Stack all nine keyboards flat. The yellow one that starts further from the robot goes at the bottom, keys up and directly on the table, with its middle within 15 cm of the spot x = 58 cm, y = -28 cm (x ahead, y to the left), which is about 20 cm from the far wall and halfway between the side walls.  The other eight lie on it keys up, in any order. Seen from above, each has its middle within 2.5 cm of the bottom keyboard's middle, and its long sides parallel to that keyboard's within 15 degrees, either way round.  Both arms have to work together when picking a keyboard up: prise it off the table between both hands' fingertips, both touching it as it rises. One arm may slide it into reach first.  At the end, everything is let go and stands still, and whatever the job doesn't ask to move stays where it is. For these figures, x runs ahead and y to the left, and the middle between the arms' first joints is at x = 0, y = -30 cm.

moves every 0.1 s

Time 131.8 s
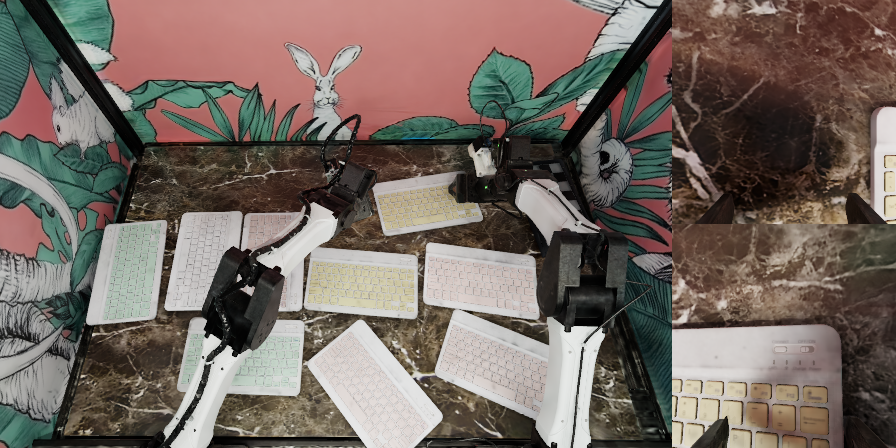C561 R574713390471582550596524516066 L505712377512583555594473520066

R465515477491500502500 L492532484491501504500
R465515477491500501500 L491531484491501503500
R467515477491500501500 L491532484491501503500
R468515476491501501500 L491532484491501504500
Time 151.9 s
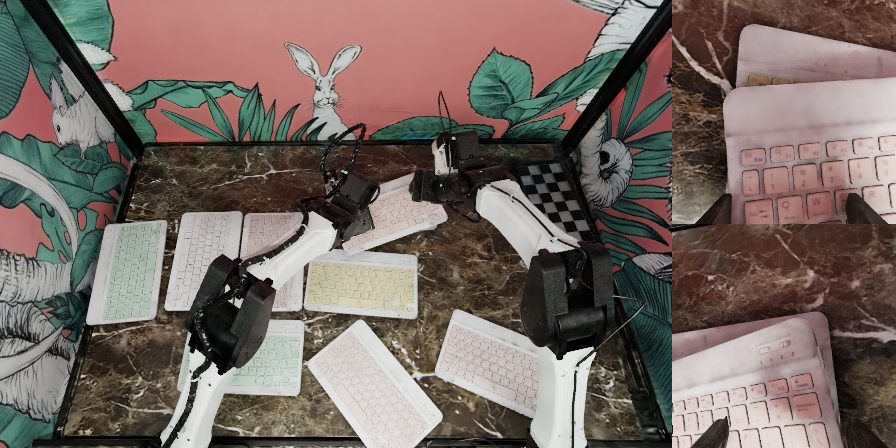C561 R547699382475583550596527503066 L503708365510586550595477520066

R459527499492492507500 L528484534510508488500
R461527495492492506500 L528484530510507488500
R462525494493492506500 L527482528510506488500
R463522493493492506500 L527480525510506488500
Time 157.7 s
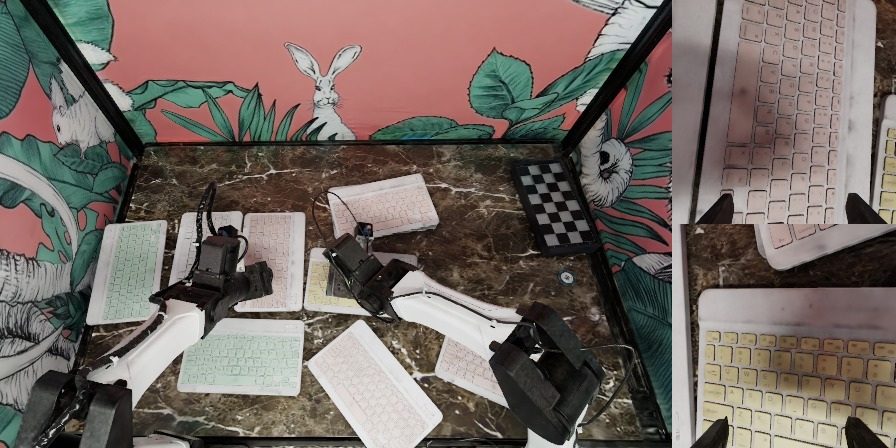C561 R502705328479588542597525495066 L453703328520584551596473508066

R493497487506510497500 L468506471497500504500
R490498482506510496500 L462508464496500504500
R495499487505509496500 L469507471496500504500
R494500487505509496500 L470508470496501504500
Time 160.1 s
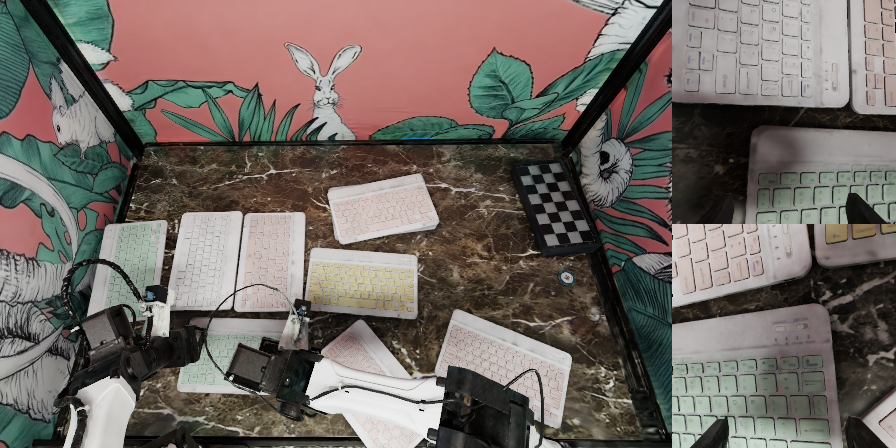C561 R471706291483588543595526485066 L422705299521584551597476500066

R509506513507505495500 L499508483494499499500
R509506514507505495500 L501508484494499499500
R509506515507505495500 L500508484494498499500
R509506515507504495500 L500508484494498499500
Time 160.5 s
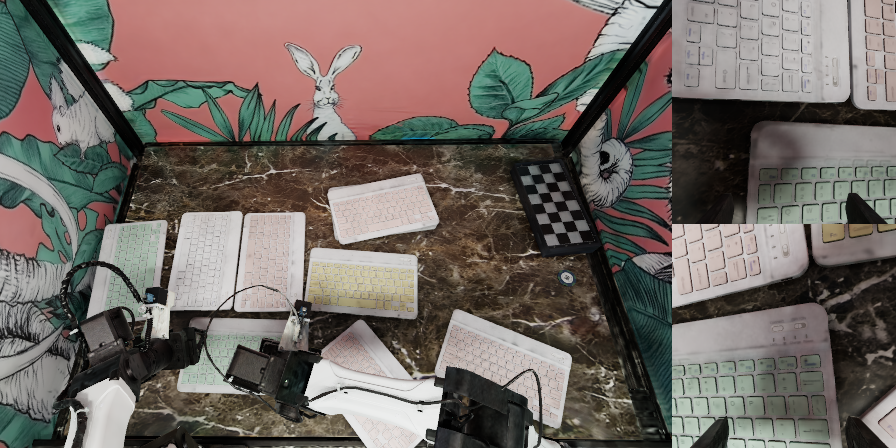C561 R472707292484588544595525484066 L422706297521584550597476500066

R508505513507504495500 L500507486494498499500
R507502511505503496500 L500506490495499499500
R504499508504502498500 L499503495
R502498506 L498502497
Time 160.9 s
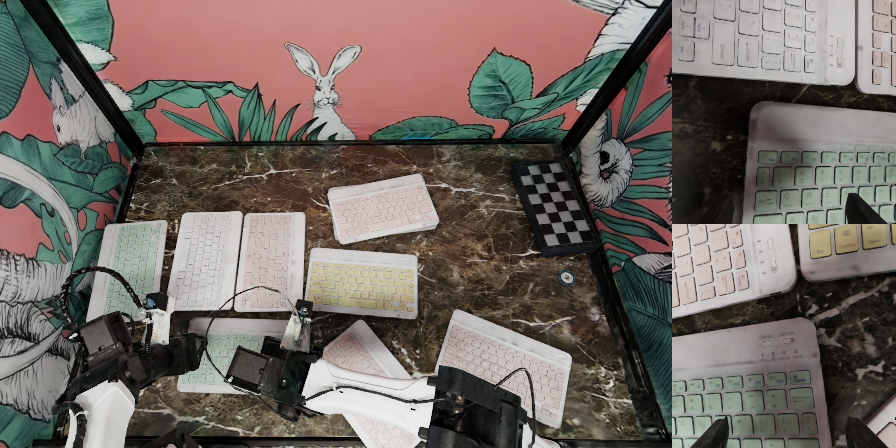C561 R473708294488587549596522483066 L423707295522586547597474502066

R501498503 L499502499
L498501500
hold
hold
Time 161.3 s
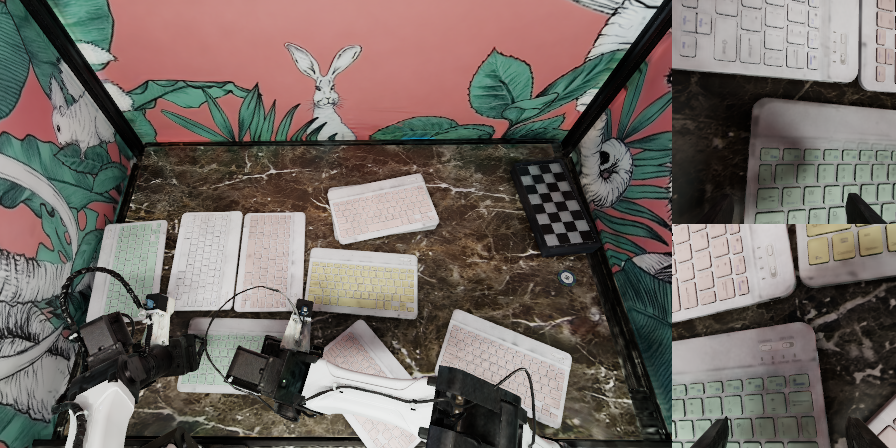C561 R473708294489586550596522483066 L423707294522586546597475502066

hold
hold
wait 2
R497504499 L497505501
R495509499 L494510501
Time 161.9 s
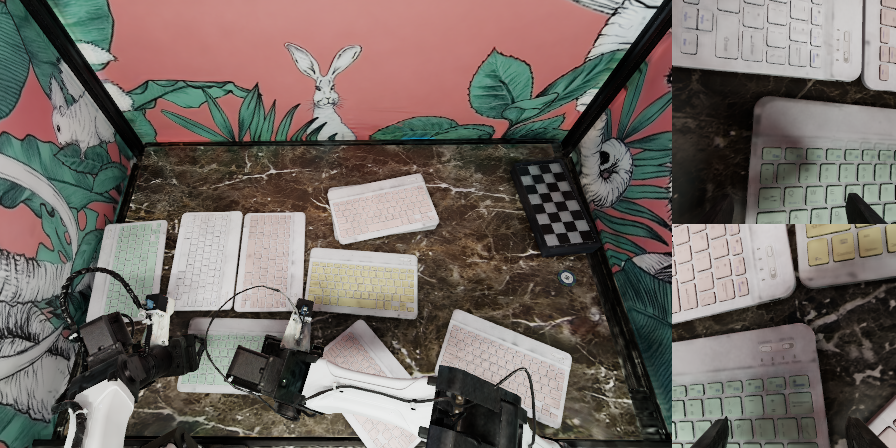C561 R473708294489586550596522483066 L422708294521587545597474503066

R495512498 L495512501
R496515498 L498511502
R497515498 L500507504503502501500
R498514498 L500506505503502501500
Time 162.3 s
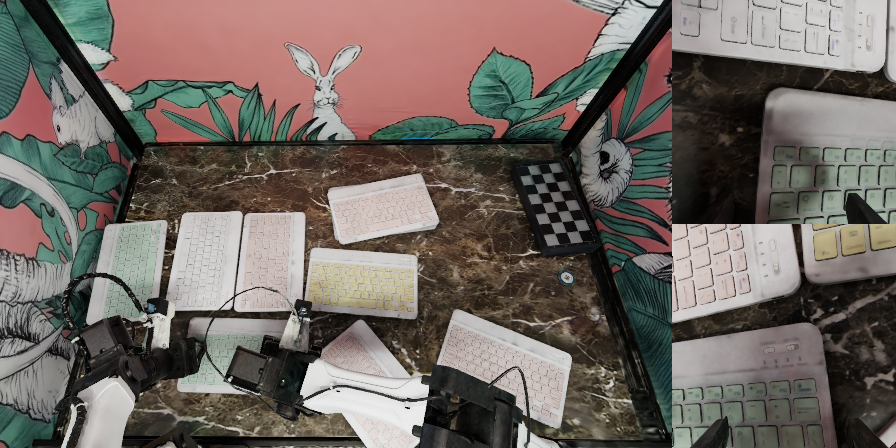C561 R472710295488586550596523483066 L421712293521587544597475504066

R501515496499500499500 L500505503
R503517495498500498500 L501506501501501500500
R506518493497500497500 L502506498500500499500
R507519492496500496500 L504507494498500498500
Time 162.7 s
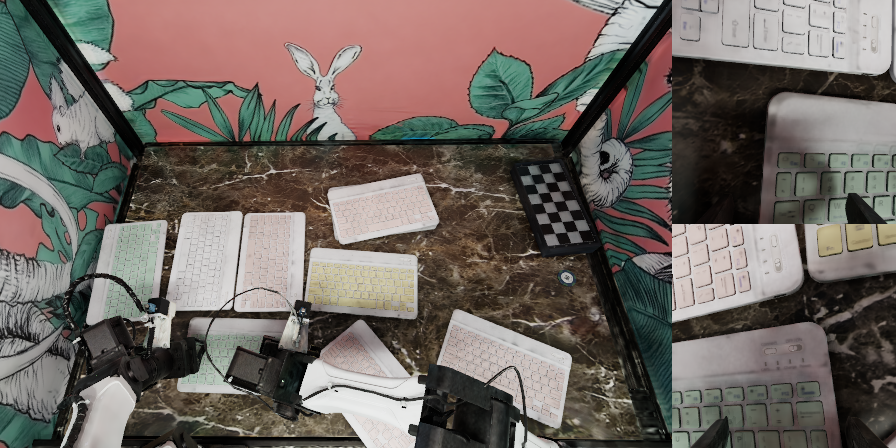C561 R472711295488586550596524483066 L421713294521587545597475503066

R507520491496500496500 L506509490495499497500
R507520490495499496500 L507511487494499497500
R508520490495499495500 L507511487494499497500
R509521489494499495500 L507511487494499497500
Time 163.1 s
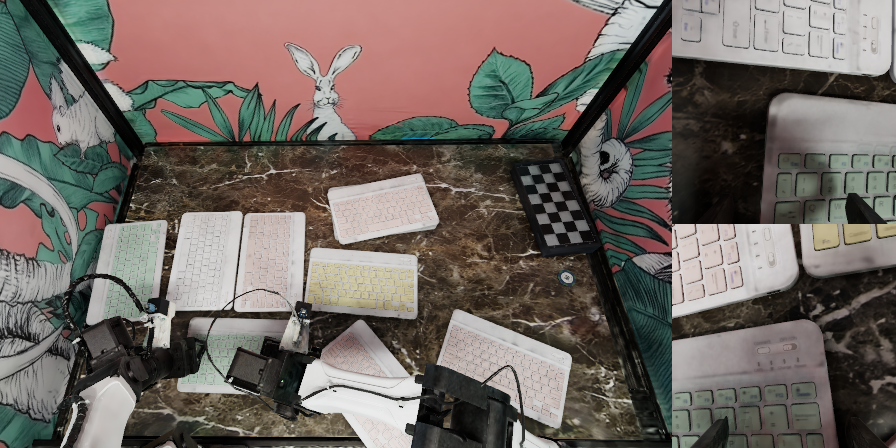C561 R472713294489586550596523482066 L421713294521587545597475503066

R503520489494499497500 L514511486493499497500
R497518489494499498500 L521512485493500496500
R491515489495498501500 L524511483493500494500
R486512489495498504500 L526511482492501491500
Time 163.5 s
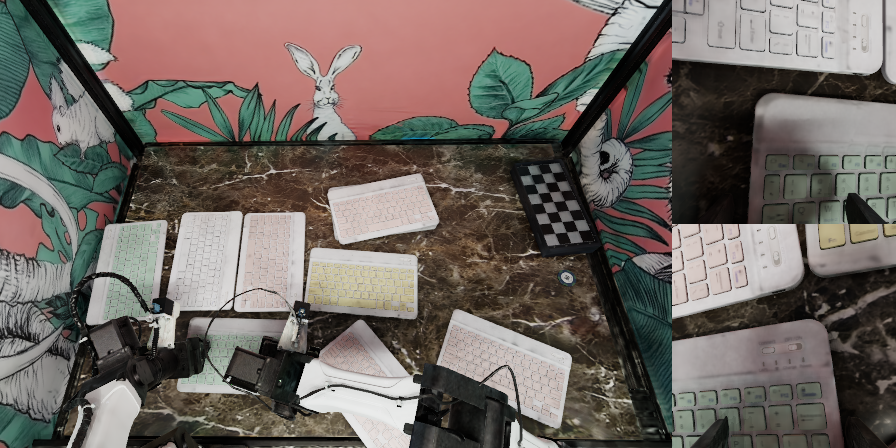C561 R471713295488586549596523482066 L423713294520586546597477502066

R485509490496498506500 L525510481492500489500
R481506491496498508500 L526509481492501487500
R478503491496498509500 L527508482493502487500
R477501491497498509500 L528508481492503486500
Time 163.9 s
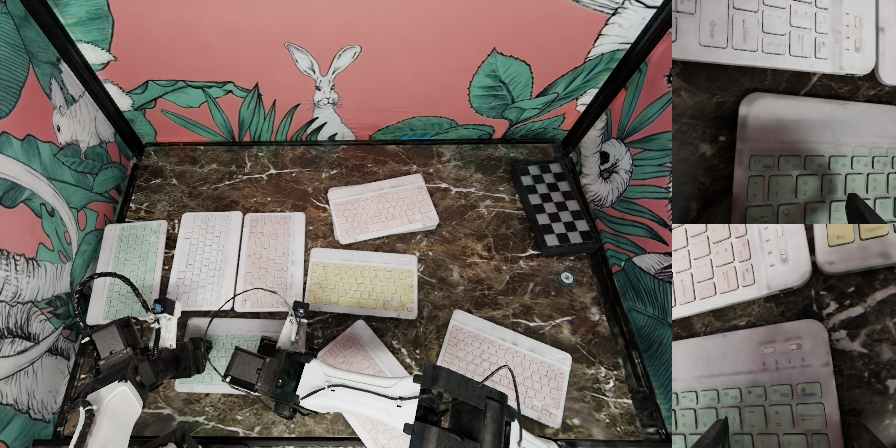C561 R470712295487586549595525482066 L424713294521586546597475502066

R475493494499498511500 L527503486495503487500
R472485497500498512500 L525499491498504487500
R472478497501498512500 L524492493498504488500
R472470498501498513500 L524485494499504488500
R472462498501498513500 L524475495499504488500
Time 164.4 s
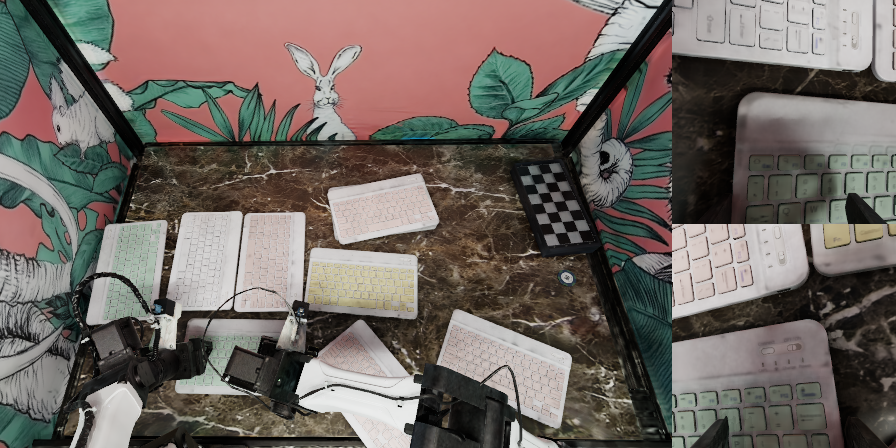C561 R471712294488586549596523482066 L424712293522586545597475502066

R471454498502498514500 L522467497500504489500
R471457498502498514500 L522474497500504488500
R472462498502498515500 L524485495499504488500
R474466498502498514500 L525494492497504487500
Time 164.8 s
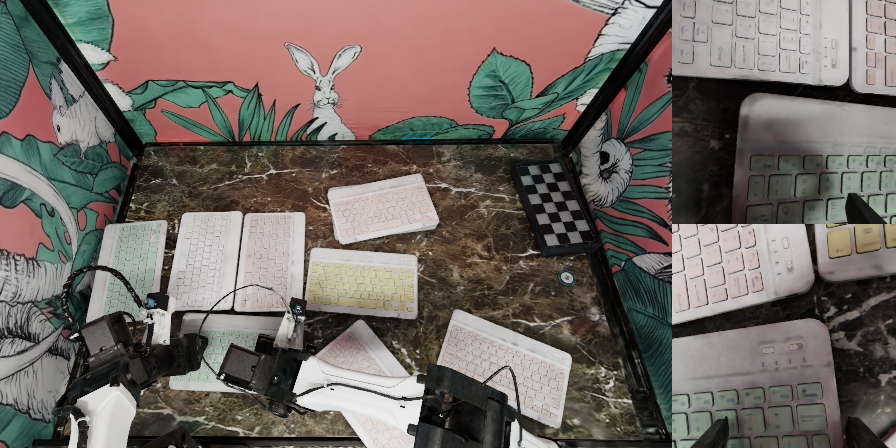C561 R470709295489587549596523482066 L424705294521586547597475502066

R474467498502498515500 L524495493498504488500
R472467498502498515500 L523494496499504488500
R471466498502499516500 L522494497500504489500
R471468499502499516500 L521494498500504489500
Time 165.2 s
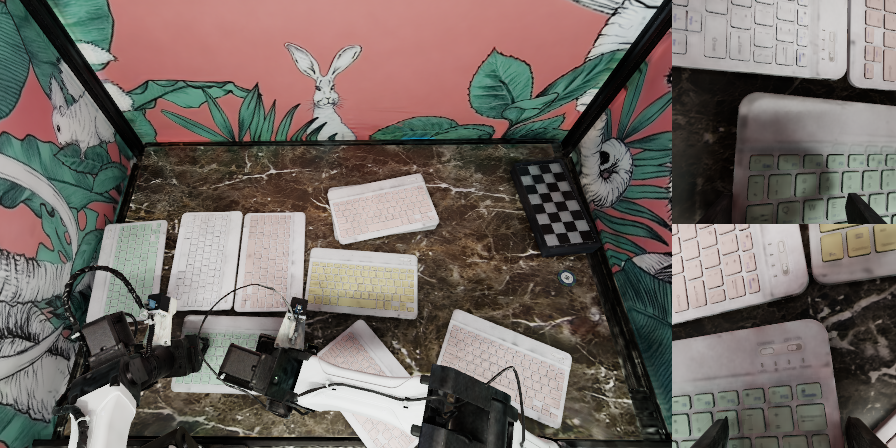C561 R471707294489587548596522482066 L424705294522586546597474502066

R471472499502499515500 L520495498501504490500
R470478499502499515500 L520496497500504490500
R470480499502499515500 L520496497500504490500
R470481499502499515500 L520496497500504490500
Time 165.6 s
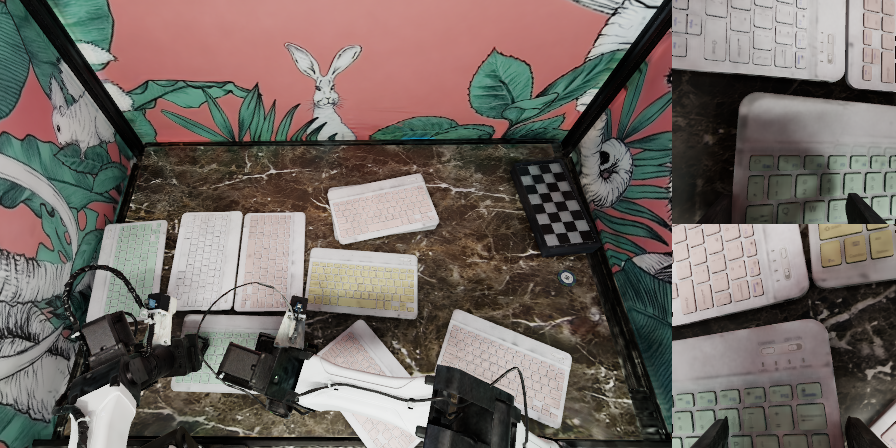C561 R471705294489587548596522482066 L424705294522586546597474502066

R470481499502499515500 L520496497500504490500
R477476503502498515500 L528491500500504490500
R484470507502497516500 L535486504500504490500
R492467513502496517500 L546483510501504489500
R495468517502494519500 L552484512500502488500
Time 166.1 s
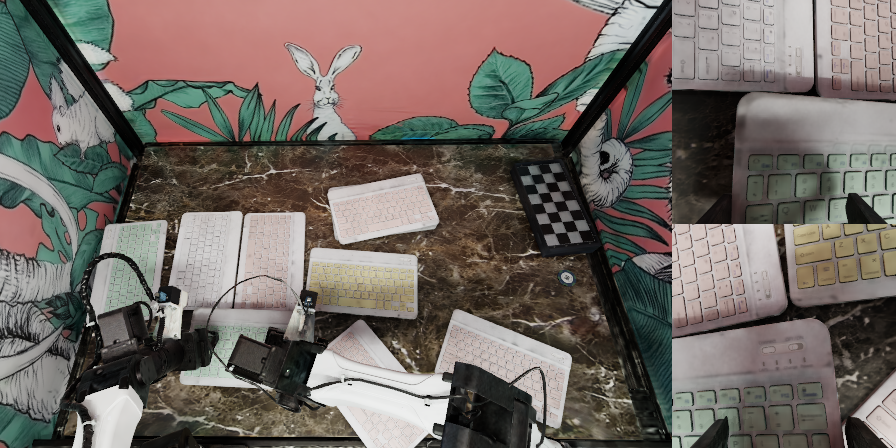C561 R478701297491587549596520482066 L431702296524586546597474498066

R492472517503493520500 L550487512499501489500
R487476518503492521500 L549486516500499489500
R483478518503491522500 L548482523503498489500
R483479518502490523500 L550478530505498489500
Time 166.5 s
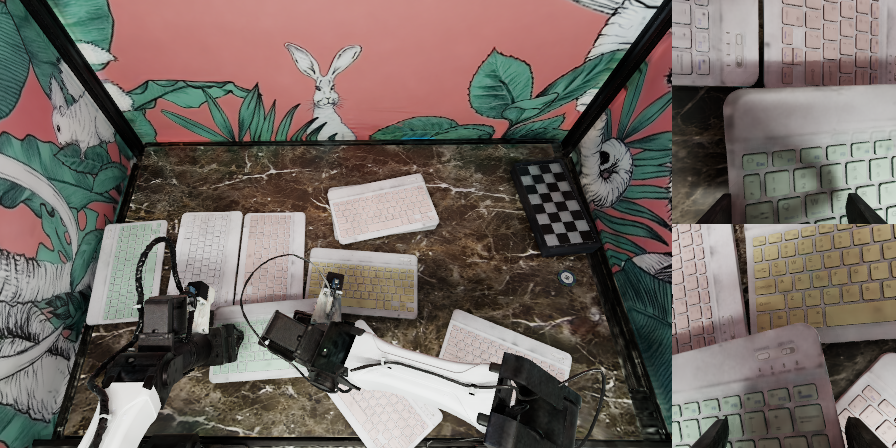C561 R489697304491586550597520483066 L443703297525589539596473500066

R474481511501490523500 L541477530508499489500
R473482510501489522500 L542473536511499489500
R476484510501488521500 L546469541513499488500
R484487512500487520500 L556465548515500488500
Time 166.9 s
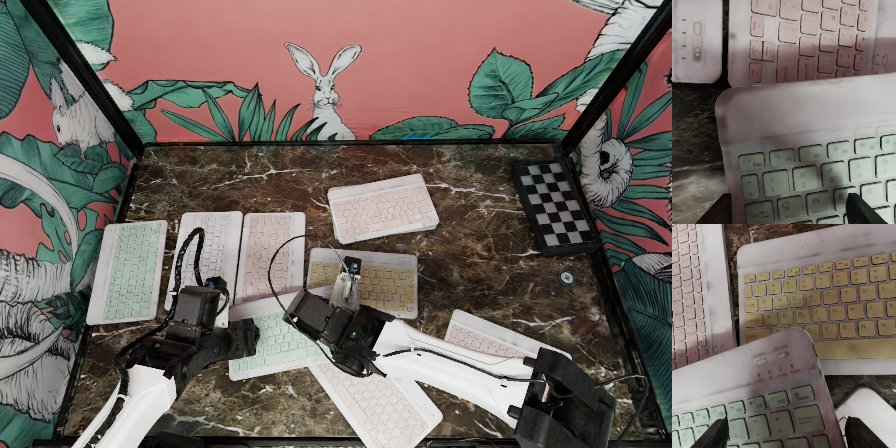C561 R496694310487585552596524486066 L451703298523591534596474505066

R477489506499488519500 L548464547517501487500
R468490499499488519500 L537464543518501487500
R471493499498487518500 L541463546518500487500
R483496502497486516500 L553461552519501487500
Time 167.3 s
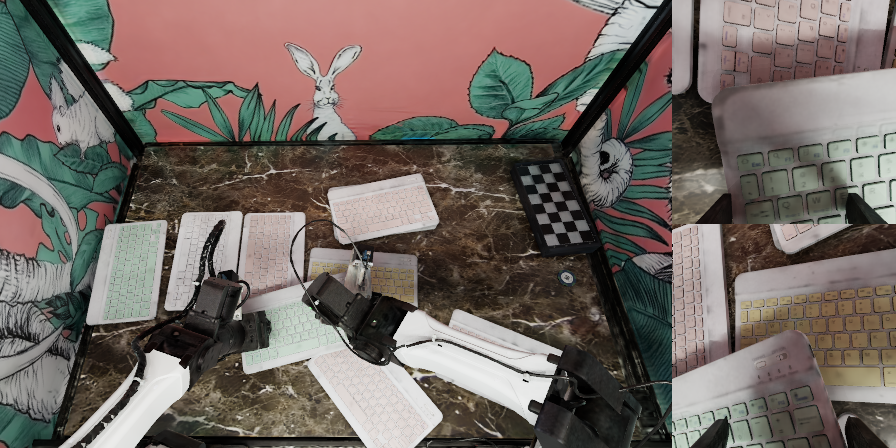C561 R501692316484583554596527488066 L456703301521592533597475508066

R482497500496487516500 L552460551519502486500
R473496495496487515500 L542460547521502485500
R474497495496486515500 L544459550521500485500
R473501491495486514500 L542460548521502485500
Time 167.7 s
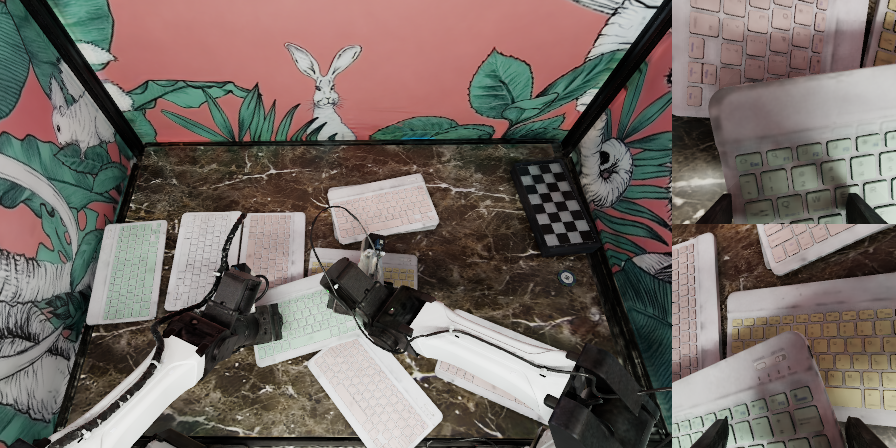C561 R505691320482582554595528489066 L461703304520592533597476509066

R473501490495487514500 L542460547521503485500
R469501486495487514500 L536459544522503485500
R478503492495487513500 L546458550521502485500
R479504491494487513500 L547458550521502485500
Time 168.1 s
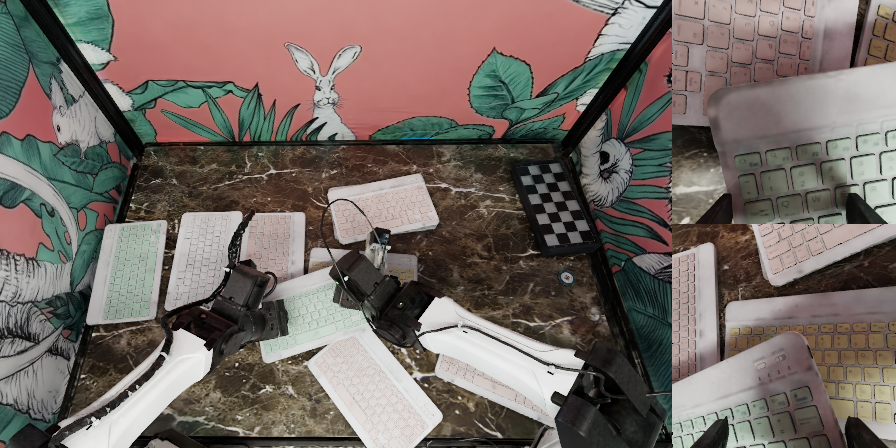C561 R508690323481581555595529491066 L464702306520592533597476510066

R477504489494488512500 L544458549522503485500
R481504492494486512500 L549457552522501484500
R503508502495488506500 L544466550517498490500
R516511505496492500500 L530480539511496495500
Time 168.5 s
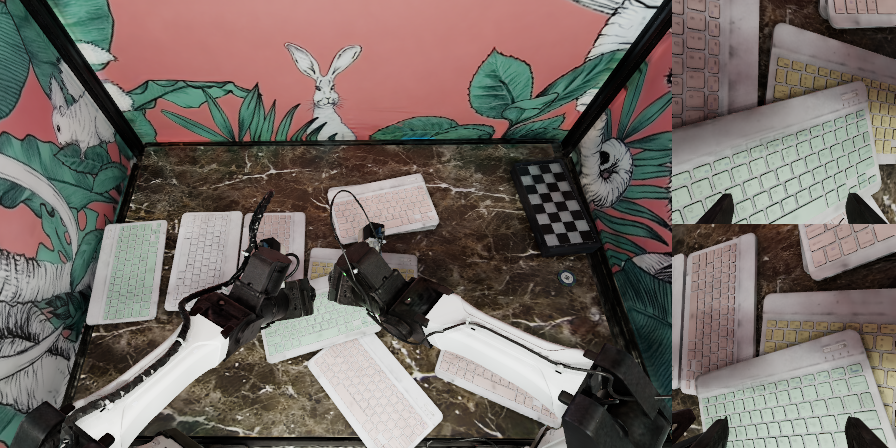C561 R503687324464579550591542500066 L480694316534584542593462501066

R529516512496494497500 L526486538509494498500
R531519513496493495500 L524487539508493499500
R536521516496493495500 L531485545508493499500
R530520510496494495500 L522486538508493499500
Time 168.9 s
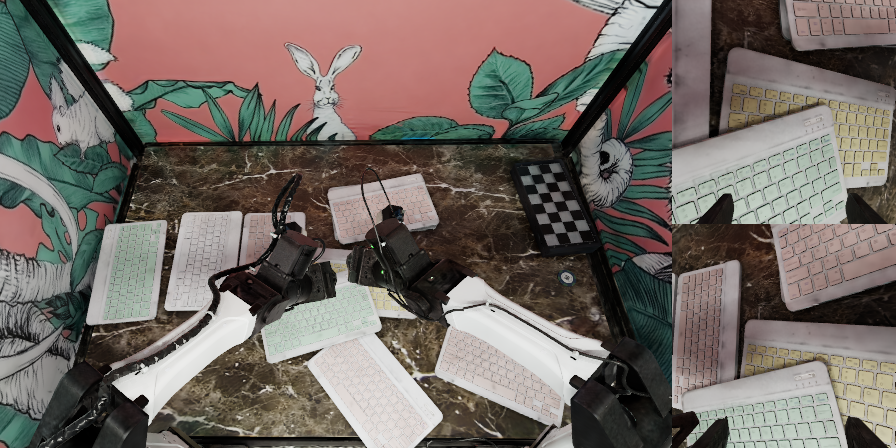C561 R512686332464578551591541502066 L490692323535583542592460502066

R527521510495493495500 L520489537508493500500
R526522512495492495500 L520490539507492501500
R530523518494492495500 L527491546507492501500
R525523514494494495500 L518492537507493501500
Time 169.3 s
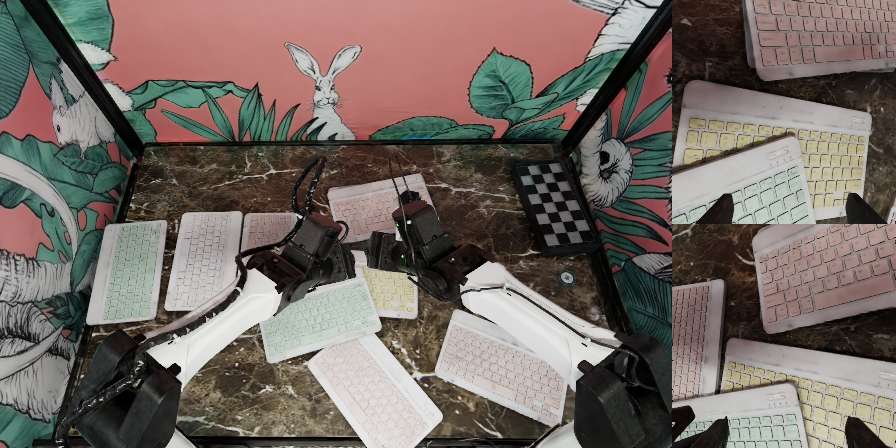C561 R520686340463578551591540505066 L499691332535582544591459504066

R522525515493494495500 L514494537506493502500
R520528515492493495500 L514495539506493502500
R523530522491493496500 L521495548506493502500
R521529515491495496500 L514496537506494502500
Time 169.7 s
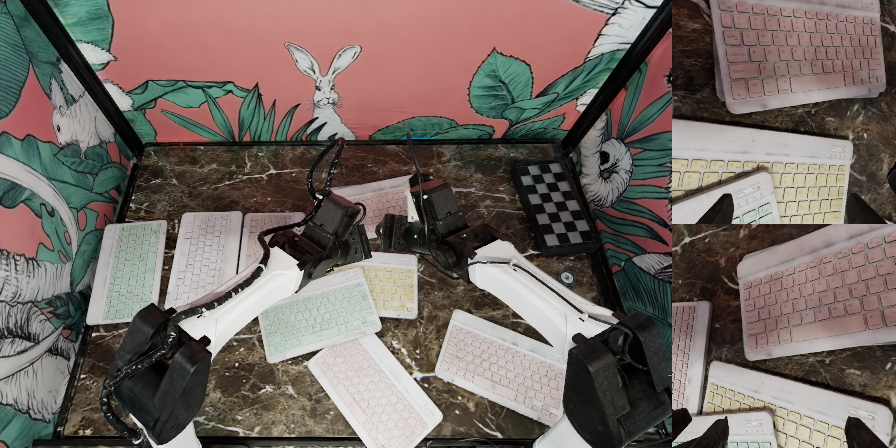C561 R527686349463578551592539507066 L506690341535582546591458505066

R519530515491495496500 L511498537505494503500
R514531516491493497500 L510500540504495503500
R514532524491493497500 L514500549505495503500
R515536528491494497500 L510504552505495503500
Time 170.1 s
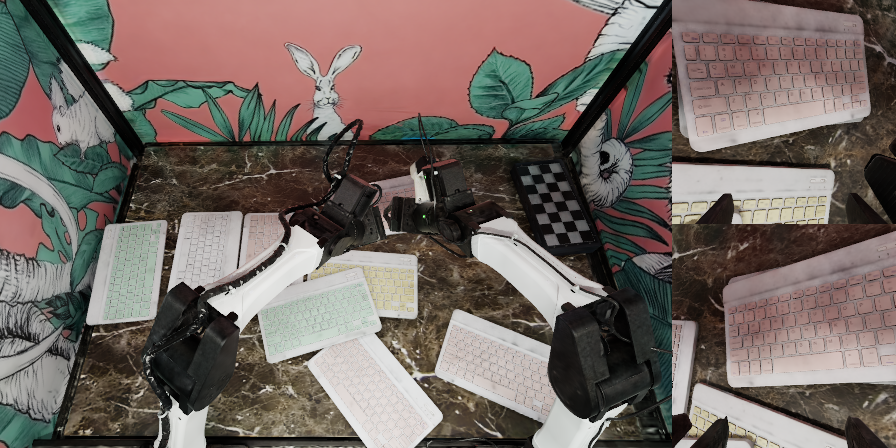C561 R531687360462578550592538510066 L513689351535581547591458506066

R514538528490495497500 L506507551504495504500
R509539522489495497500 L501508549503495504500
R507542521489496497500 L492512551503495505500
R508545520489497497500 L486517549503495506500
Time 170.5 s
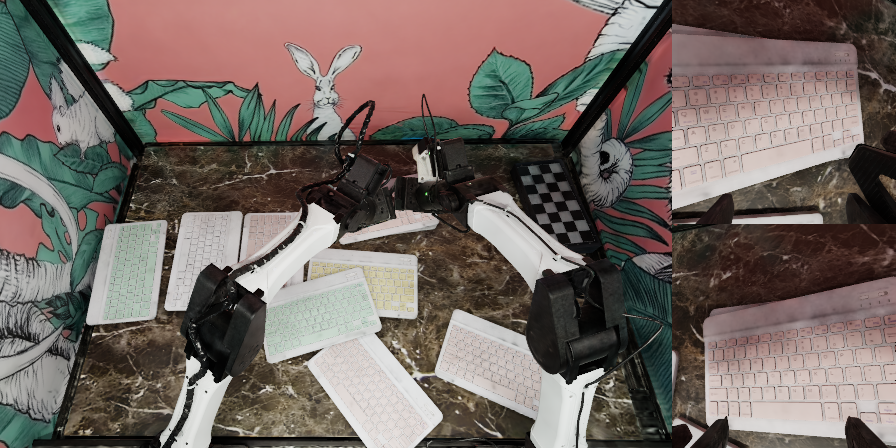C561 R533690373463579549592537511066 L518692364533582547591459508066

R507546517489497497500 L485518544503495506500
R509549511489498496500 L483521538502496506500
R510548505489499496500 L482520531502496506500
R510546502489500496500 L481518528503496506500
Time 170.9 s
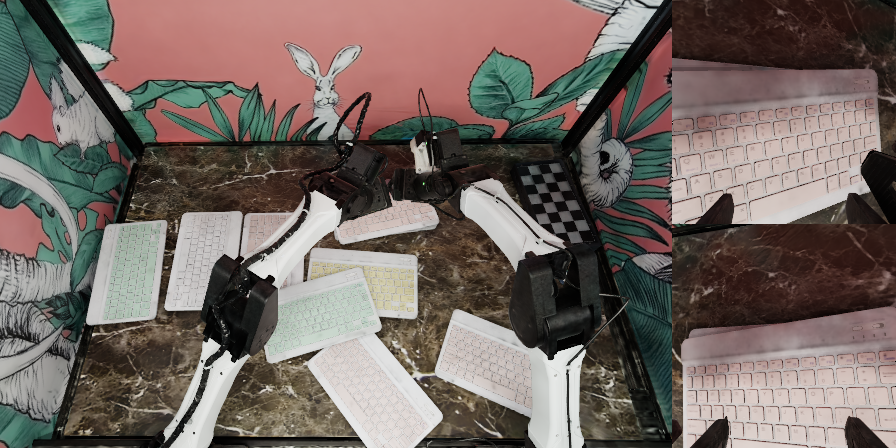C561 R534696381464580548593535511066 L516697372530583546592461510066

R509544501490500497500 L481516525503496506500
R509541498491500497500 L484512523504496505500
R510541495491500497500 L485511521504496505500
R509541494491500497500 L486511519505496504500
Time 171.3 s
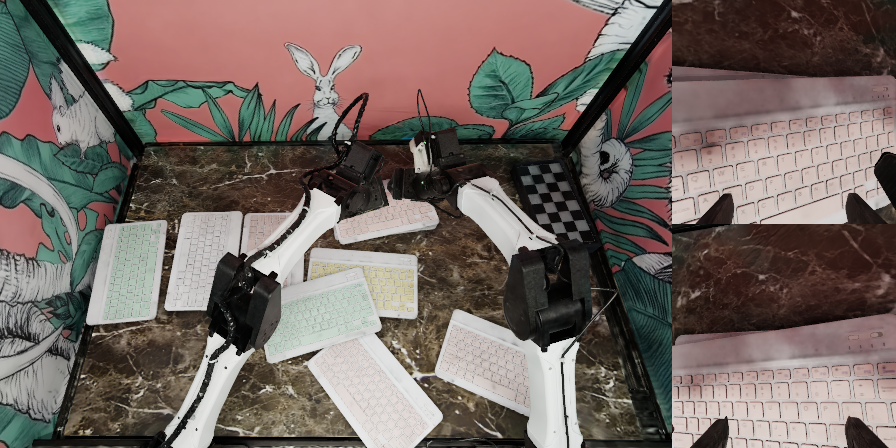C561 R535699383465581547593535510066 L515700374529584545592463511066

R508540494491500497500 L486512519505496504500
R508541495492500497500 L485513520505496504500
R508540495492500497500 L485516520505496504500
R508539495492500497500 L485515521505496504500
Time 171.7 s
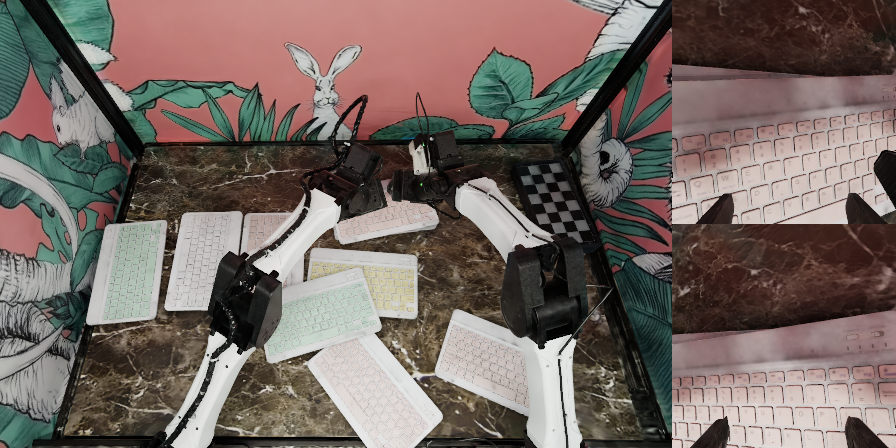C561 R535702383465582546593534510066 L514703374528585544593464511066

R508536495493500498500 L486511520506496504500
R508533494493500498500 L488507520507496503500
R508531493493500498500 L489504520507496503500
R508531493493500498500 L488504519507496503500
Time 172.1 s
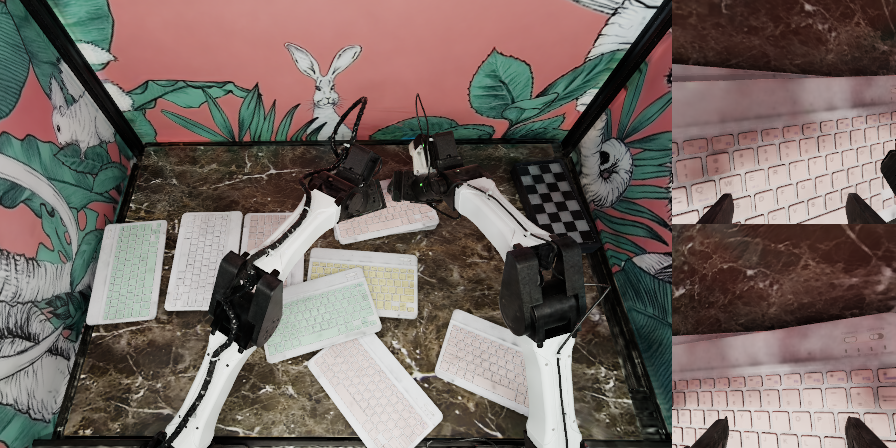C561 R535703384466582546594534509066 L514704374527585544593464512066

R507531493493500498500 L488504519507496503500
R507531492493500498500 L488504519507496503500
R507529492493500498500 L489505516505497503500
R505521493495500498500 L491506511503498503500
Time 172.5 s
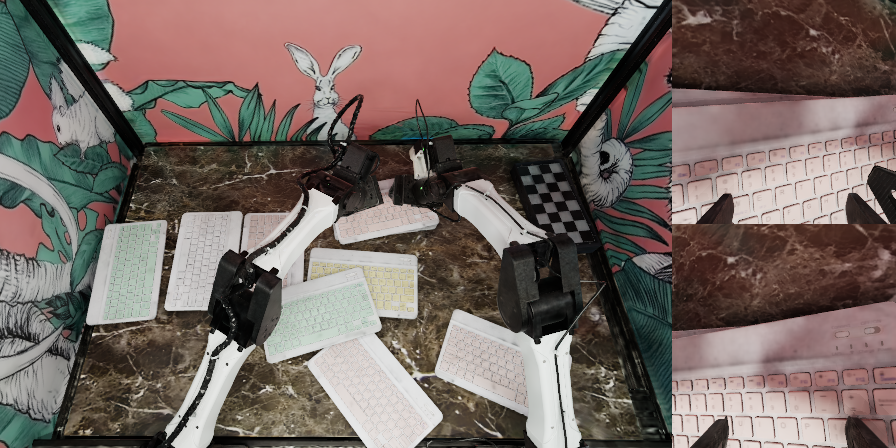C561 R537708384467583544594533508066 L511705378525584548593465512066

R502512494496500499500 L496505505
R501509494497500499500 L501499502
R501509494497500499500 L503494501
R501509494497500499500 L504493500
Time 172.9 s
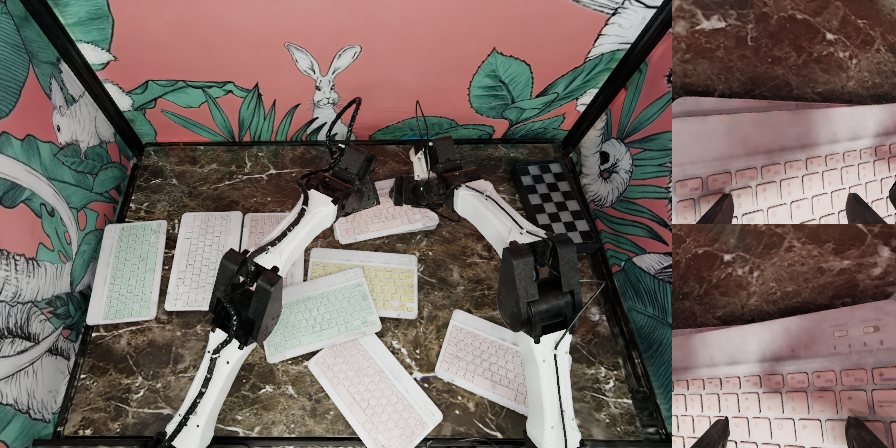C561 R537708383467583544594533508066 L510707379523584549594467513066

R501508494497500499500 L504494500
R501508494 L503494500
R501508494497500499500 L503495500
R501508494497500499500 L502498499
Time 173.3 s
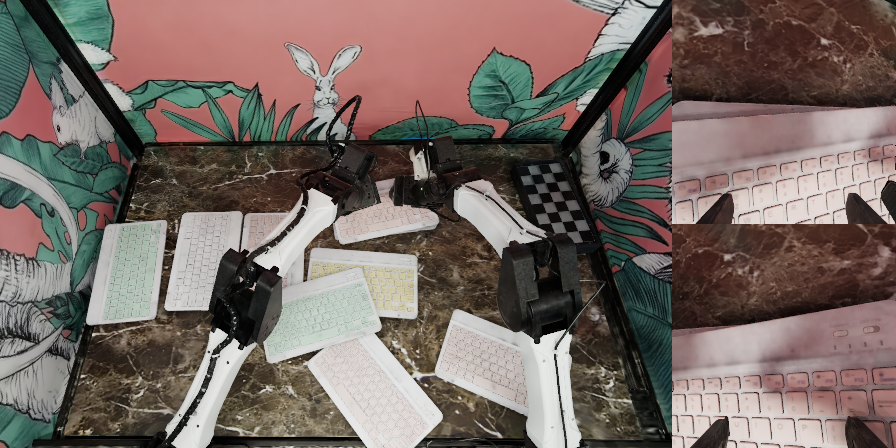C561 R537708383467583544594533508066 L510705380523583550593467513066

R501508494497500499500 L501499499
R501508494497500500500 L500500498
R501508494497500500500 L500501498
R501508494497500499500 L500501498
R501508494497500499500 L500501498
R502508494497500499500 L500501498
R501508494497500499500
R501508494497500500500
R501508494497500500500
R501493494497500500500
R501478494497500499500
R502466494497500499500
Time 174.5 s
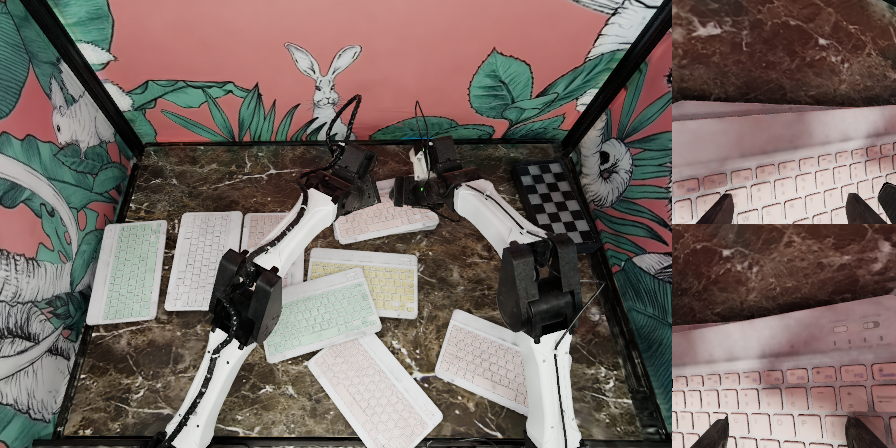C561 R537708382467585541594533508066 L510705380523584550593466512066

R501458496
R500452501
R498460499 L496494494
R496469494503500501500 L492489489500498500500
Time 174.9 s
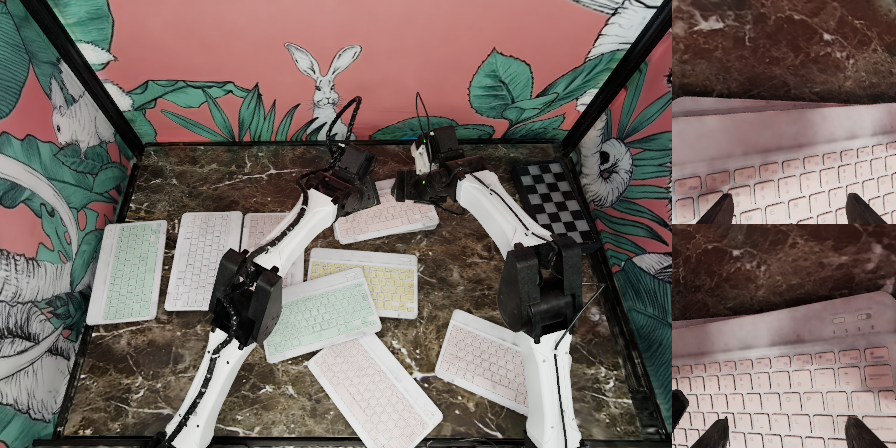C561 R537703381468587538595532507066 L509708378522585548594468513066

R492475486503500500500 L487483482
R488475481505500500500 L485469481504496498500
R484470480507500501500 L482467477505495498500
R477465481510499502500 L481466478507494498500
